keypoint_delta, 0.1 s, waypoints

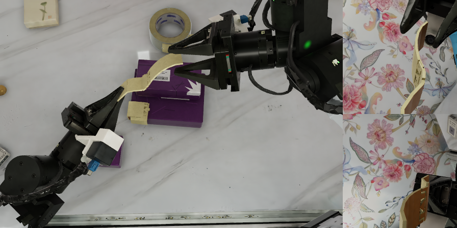R 14 495 275, -95 30 4, 24 85 -47, 37. L -85 550 241, 63 -30 72, 70 63 -34, 2. Camera 851, 0 94 35, 100 0 0

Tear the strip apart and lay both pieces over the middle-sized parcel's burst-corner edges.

R497505502502505505499497506 L500500500497497502503503498
